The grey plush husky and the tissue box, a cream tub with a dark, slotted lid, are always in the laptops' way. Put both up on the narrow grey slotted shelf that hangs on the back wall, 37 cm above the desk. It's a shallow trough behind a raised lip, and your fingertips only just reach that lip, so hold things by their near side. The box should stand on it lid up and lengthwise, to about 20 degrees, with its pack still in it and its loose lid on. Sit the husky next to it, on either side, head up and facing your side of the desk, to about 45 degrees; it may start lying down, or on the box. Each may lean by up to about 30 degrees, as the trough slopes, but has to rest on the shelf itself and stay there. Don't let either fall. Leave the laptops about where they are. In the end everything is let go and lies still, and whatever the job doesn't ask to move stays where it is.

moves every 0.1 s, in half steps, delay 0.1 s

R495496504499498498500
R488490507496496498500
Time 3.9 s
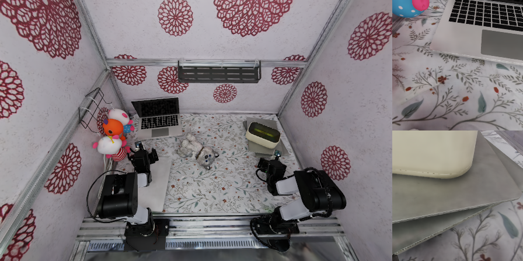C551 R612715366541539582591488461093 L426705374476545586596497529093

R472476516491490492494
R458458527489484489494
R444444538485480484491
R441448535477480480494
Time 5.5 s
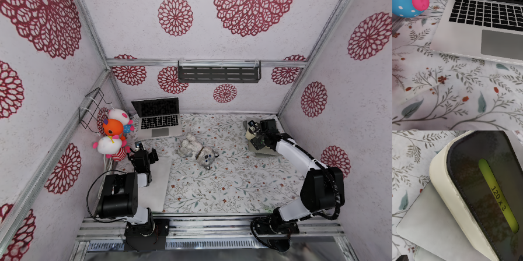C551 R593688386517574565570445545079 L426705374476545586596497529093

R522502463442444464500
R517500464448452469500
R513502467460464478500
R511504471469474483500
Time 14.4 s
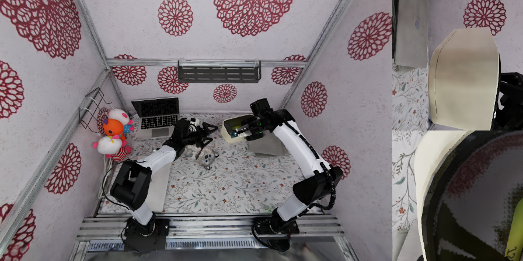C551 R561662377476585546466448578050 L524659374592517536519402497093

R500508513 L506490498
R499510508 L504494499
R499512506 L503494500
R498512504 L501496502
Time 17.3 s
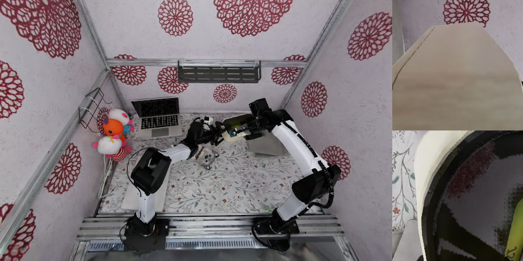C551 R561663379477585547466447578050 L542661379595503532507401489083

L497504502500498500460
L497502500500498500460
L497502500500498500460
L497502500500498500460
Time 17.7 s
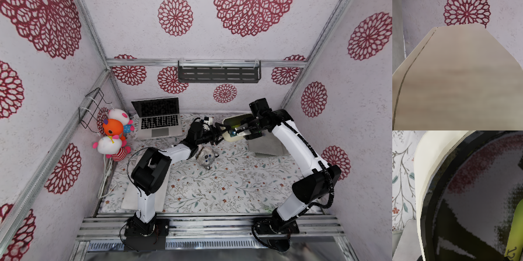C551 R561663379477585548466447578050 L542661380594502533507401489073

hold
hold
hold
hold
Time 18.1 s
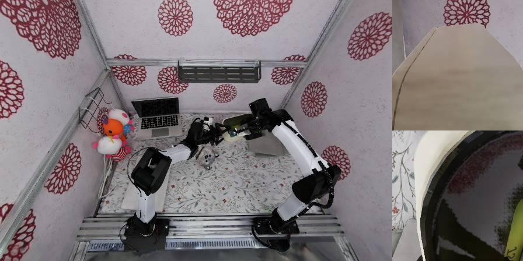C551 R561663379477585547466447578050 L542661379594502533506401489073

hold
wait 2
R499500498498500501527
R499500498498500501527
R501490492498500501523
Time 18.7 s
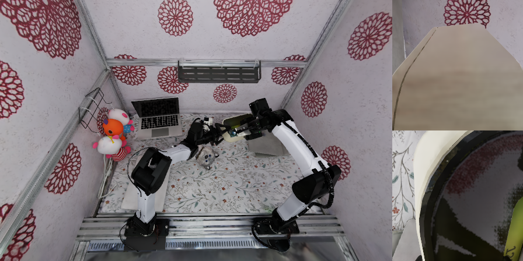C551 R561662379476585548466447577064 L542663379594504534507401491073

R507484482 L501476502508502497490
R511466469493502501500 L504456502515502491490
R516452452490504503500 L504454502515504491490
R511466439479514522507 L506454501515504491490
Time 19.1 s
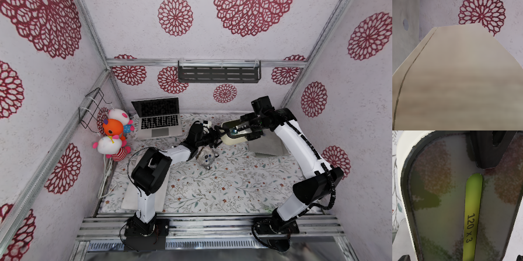C551 R560656379474582551468443576076 L541667379593509534511401496073

R506490430468524537507 L506458501514504492490
R500516432459534552510 L506464501511502491490
R493532435454538561507 L503476500508502494490
R485538441450540566507 L502490499
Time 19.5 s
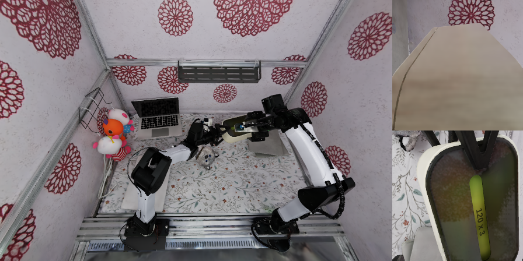C551 R561649372465579551484442580084 L542663379594504534508401491072

R480530452453542570500
R476518463456542574500
R476512468458544576500 L498504501
R475508474459542577500 L498504501
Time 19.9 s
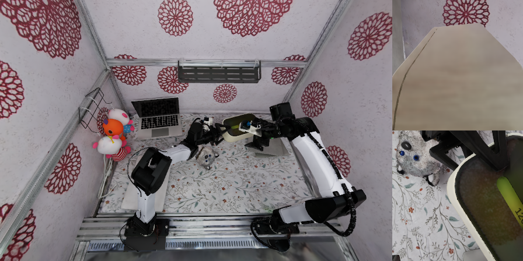C551 R559652362447572545524462589091 L542661379594502533506401488072

R474504480460542576500 L500504500
R476502486460542576500
R478500492460542576500 L498504501
R483500498460542576500 L498504501
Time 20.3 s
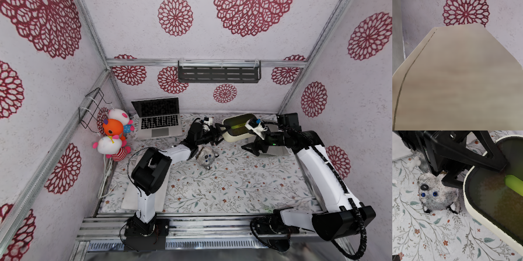C551 R555653356434557548553490584091 L542661379594502533506401488072

R486500505462544578500
R490500510463542577500
R494498515465542575500
R499498521465542573500
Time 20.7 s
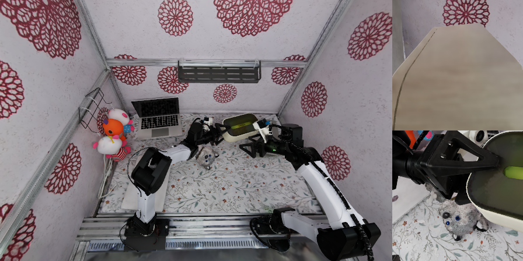C551 R553653354427540555567526570091 L542661379594502533506401488072

R505498526467544571500
R510504530468544573500
R516508533468546573500
R522512538466550574500
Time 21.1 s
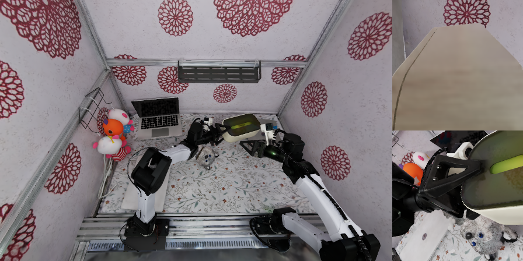C551 R553654355428524565564560548091 L542662379594502533506401489072

R527512542469552574500
R533518543469552574500
R541524544470552576500
R547526545472552572500
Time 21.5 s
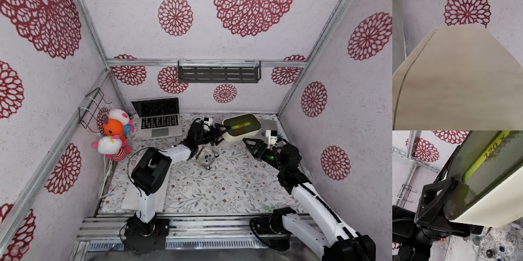C551 R555657358437513577546586523091 L542662379594502533506401489072

R549528543474550568500
R543524540478544557500
R541526537481538550500
R532524528485530537500
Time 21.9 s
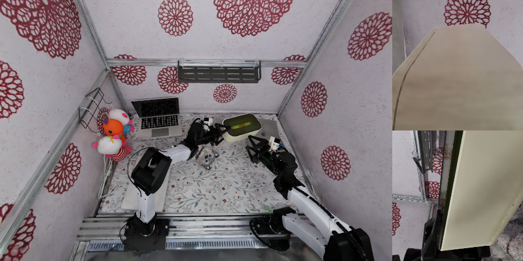C551 R560660363451507587519598503091 L542662379594502533506401489072

R527524522490524526500
R518520517493516513500
R513522513492512506500
R510524510493510501500
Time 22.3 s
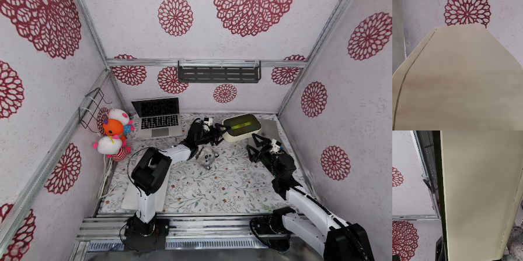C551 R563660365458503591505600499091 L542662379594502533506401489072

R507526509493508498500
R506528508495506496500
R506526508495506496500
R505526506495504496500
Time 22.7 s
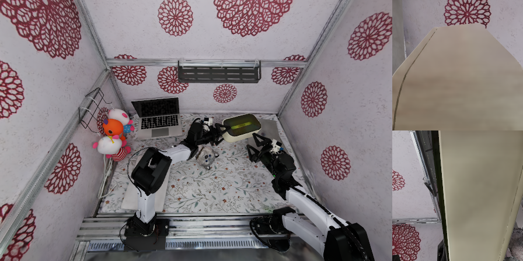C551 R564660366460503592504600498091 L542662379594502533506401489072

R504518505496504495500
R501508502
hold
hold
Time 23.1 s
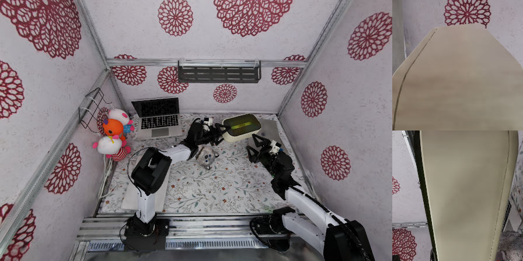C551 R564663366462506592505600496091 L542662379594502533506401489072

hold
hold
R494502515
R488502530
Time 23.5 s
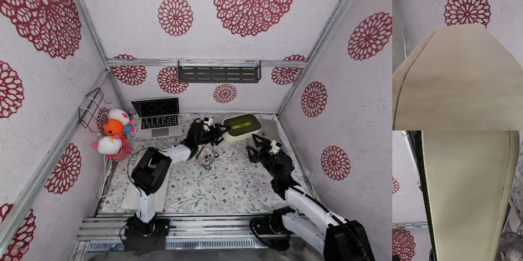C551 R564663367462506592506600496091 L542662379594502533506401489072

R483498541
R481478545506502501500
R484462538517502502500
R486464534522502506500
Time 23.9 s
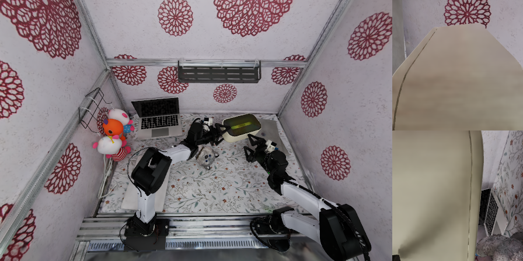C551 R562669372462513592508599490091 L542662379594502534506401489072

R491470525519502505500
R492468522521500507500 L502500496
R493468521522500508500 L505500491
R492470522522500508500 L507500489
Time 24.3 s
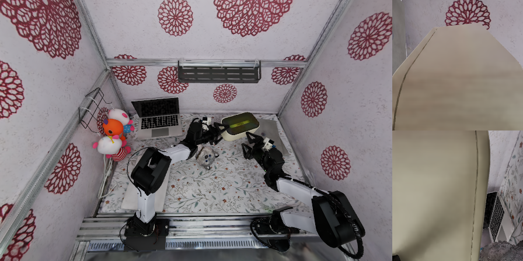C551 R560669375462508592507600495091 L540662381593502537507401490072

R492468519522500508500 L509500485500508500490
R491466517520500510500 L512500483500510500490
R491466517521500511500 L513500480501510502490
R492464519521500511500 L514500479501510502490
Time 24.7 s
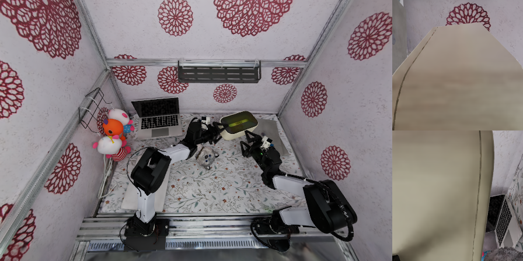C551 R559669378463501593505600501091 L539662383592502539507401490072

R493464513519500511500 L514500479501512502490
R493464508515500509500 L516500478501512502490
R496466505511500507460 L516500475501512502490
R496466505511500507460 L516502475501512502490
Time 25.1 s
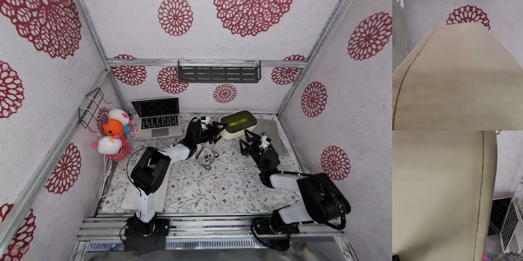C551 R559668380463496593504600506082 L539662383592502540507401490072

R496476505506498505460 L517500477501512502490
R495486506501498504460 L516496478503512500490
R495490506500498503460 L514496479502510499490
R496498508497498502477 L514492479503510498490
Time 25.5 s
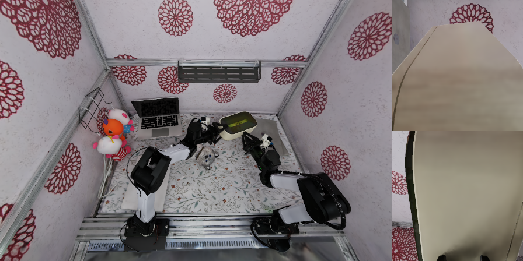C551 R559664379463490592502599511014 L539663383592504539508401491072

R495502506 L514490479503510498490
R495502506 L514490479503510498490
R495502506 L514490479503510498490
R495504506 L514490479503510498490
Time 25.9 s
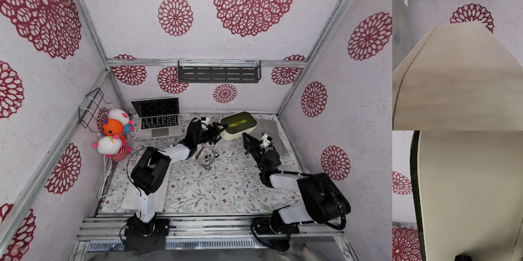C551 R559664380463490592501599511000 L539663383592504539508401491072

R495504506 L514490479503510498490
R495502506 L514490479503510498490
R495502506 L514490479503510498490
R495504506 L514490479503510498490
R495502506 L514490479503510498490
R495502506 L514490479503510498490
R495502506 L514490479503510498490
R495504506 L514490479503510498490
R503502490490498497500 L514490479503510498490
R510500474485498494500 L514490479503510498490
R515498463482498493500 L513490480503510498490
R518502461484500492500 L511492484503508498490
R514510466484498492500 L504498492
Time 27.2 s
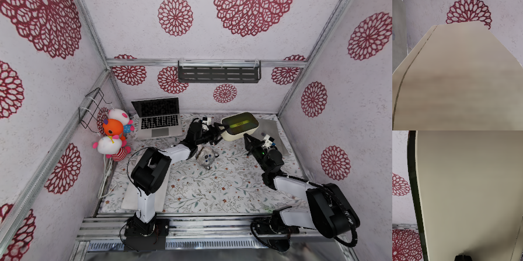C551 R560662376463495593502600506000 L541662381593503536507401489072

R510516477487498493500
R510516480489498493540 L495502506
R511516481491498495540 L491502512
R513512480492498493540 L490502513498494501490
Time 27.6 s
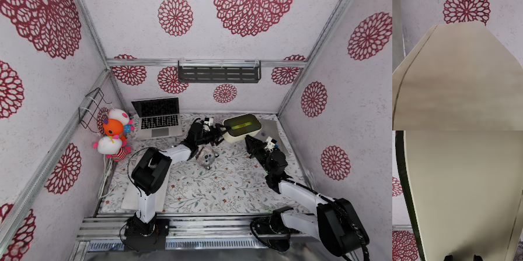C551 R561663373463502593504600499027 L542662379595502532506401488072

R514498479498498494540 L491502515498494501490
R514498479498500494540 L491502515498492501490
R514494479499500496528 L491504517498492501490
R513480485506500498512 L491506517497490502490
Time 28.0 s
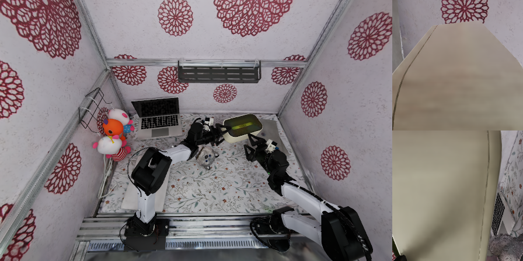C551 R562667370462511592507599491085 L543661378595501530505401488072

R511474491510500500505 L489506519497490502490
R509470495513500500500 L487506520497490502490
R508470497514500502500 L489504519498490501490
R508472497513500500500 L491498517500490500490
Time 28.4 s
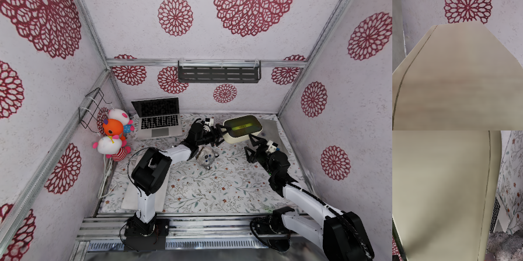C551 R563667369462512592508599490092 L543663378595504530507401490072

R508478497513500500500 L493488513505492496490
R505484496510500500500 L495486509505494496490
R502492496 L496484505506498495490
R500504497 L498486504505500496490
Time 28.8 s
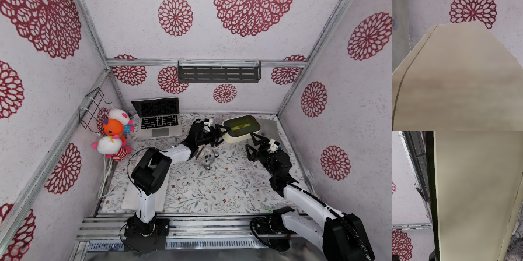C551 R563663369462507592507600495092 L542664379594505533509401492072

R502510499 L498486501505500496490
R502512499 L498486501505500496490
R502512499 L498488501
R500508500 L498492501
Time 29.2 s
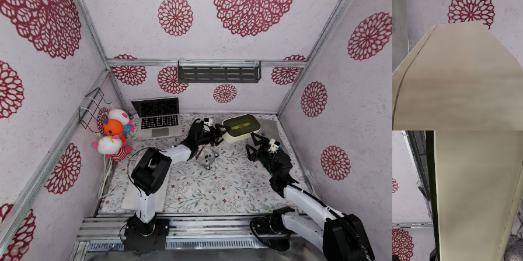C551 R563663368462505592507600497092 L542663379594504534508401490072

R500506500 L500494500
R500504500
R500504500
hold
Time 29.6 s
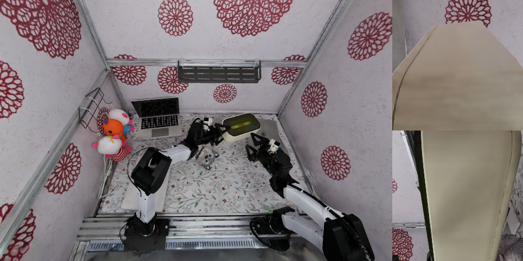C551 R564663368462506592507600496092 L542662380594503534507401489072

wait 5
R497502510
R495502516497498500500
R493498523
R491486527501496502500
R490470530505496504500
R490464533508494504500
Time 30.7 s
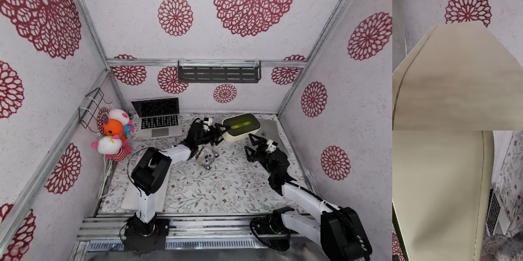C551 R563668371462512592509599491092 L542662380594503534507401489072

R491466527511496504500
R490472523512496506500
R492478519515498506500
R492484516515498506500 L504500495
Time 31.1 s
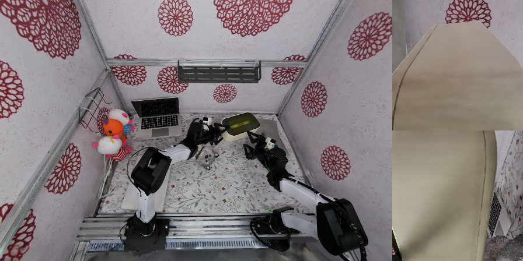C551 R562668374460512591508599491092 L541662380594503535507401489072

R492484516515498506500 L504500492
R493486513513500507500 L507500489
R489484516515500509500 L509500488500506500490
R489484519515500509500 L507500487500508500490
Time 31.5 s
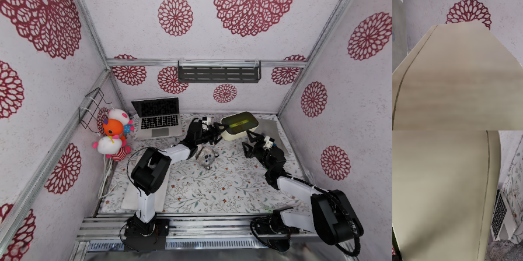C551 R561668376459506591507600496092 L540662382593503537507401490072

R492484516512500509500 L509500485500508500490
R491482515512500509500 L509500483500510500490
R489480516512500509500 L511500481500510500490
R489482516509500508500 L511500481501510502490
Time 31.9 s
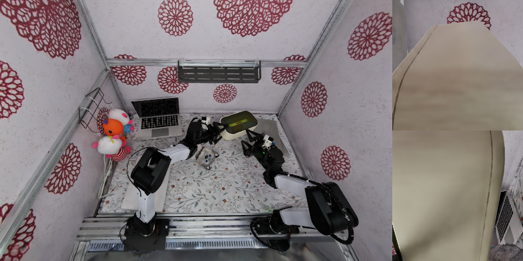C551 R561668378459501591505600501092 L539662383592503539507401490072

R489480519512500509500 L513502480501510502490
R487478520513502510500 L514502479501512502490
R489478519513502510500 L516502478501512502490
R491478515509502508500 L516502475501512502490
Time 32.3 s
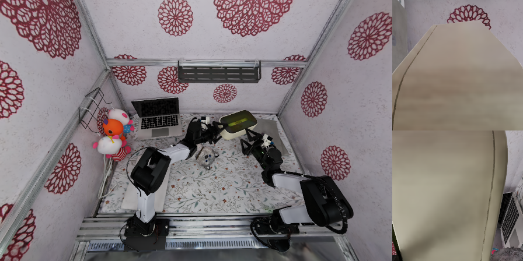C551 R560667380459497591503600505092 L539662383592503540507401490072

R491476512508500507500 L518502474503512500490
R493478511505500506500 L518502474501512502490
R493478511505500506500 L516502475501512502490
R492478509505500506500 L516502475501512502490
R493478511505500506500 L516504475501512502490
R493480511505500506500 L516504475501512502490
R493478511505500506500 L516504475501512502490
R499474496500500503500 L516504475501512502490
R507470482496500501500 L516504475501512502490
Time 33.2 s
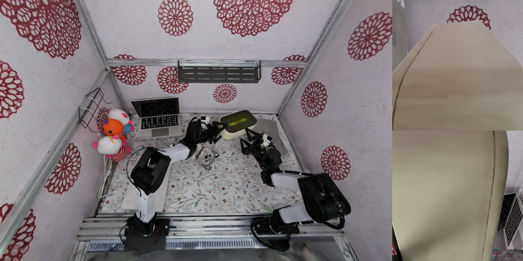C551 R560667380459495591502600506092 L539662384592503540507401490072

R512466470492500499500 L516504475501512502490
R516468462489500496500 L514504479501510502490
R514494472484500495500 L488504514500492500490
R509510483484500495500 L465506550498476501490
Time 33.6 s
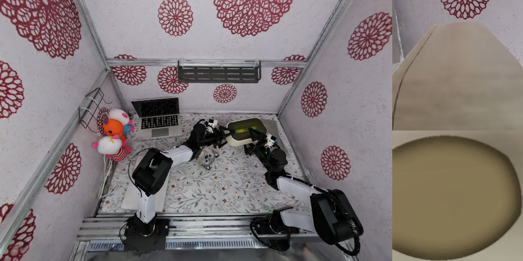C551 R561660375460496591503600505092 L547661372598502522505401488072

R503512498490498497500 L461508563497470500490
R499512506 L467508556497472500490
R493508513501498502500 L484508538497478500490
R489506519505500504500 L496508518497486500490
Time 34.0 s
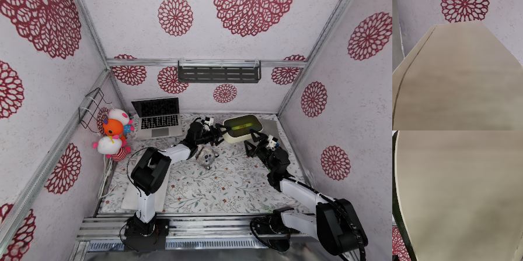C551 R562662374460502591504600500092 L542661378596502529506401488072

R487498523511500504500 L502508509497490500490
R487486520515500506500 L502508503497494500490
R486476518516500508500 L504508499
R486472518516500508500 L503506498
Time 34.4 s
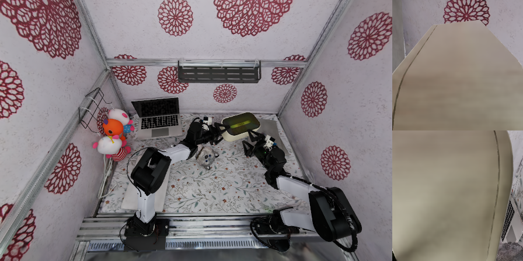C551 R562666377460502591504600499092 L541661380594502534506401488072

R487470515516500508500
R488468517516500508500
R486468518516500508500
R486468518513500507500
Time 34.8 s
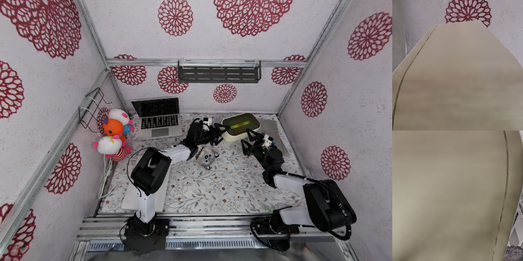C551 R561667379459499591503600503092 L541662380594503535507401490072

R488468514511500507500
R490468510511500507500
R492470509509500505500
R492472509509500505500
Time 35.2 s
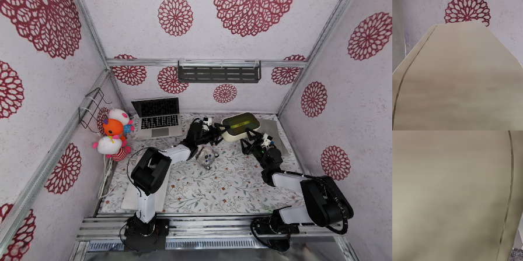C551 R560666380460496591502600505092 L541662380594502535506401489072

R493472508506500505500
R493474508506500505500
R495478506506500505500
R497488502
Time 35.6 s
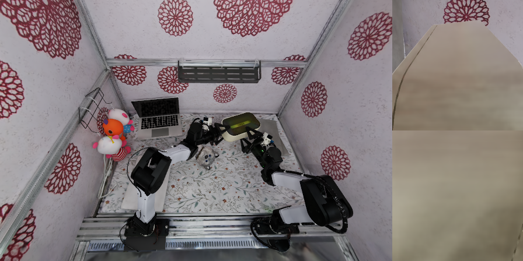C551 R559664381460494591501600507092 L541661380594502534506401489072

R498496501
hold
hold
hold
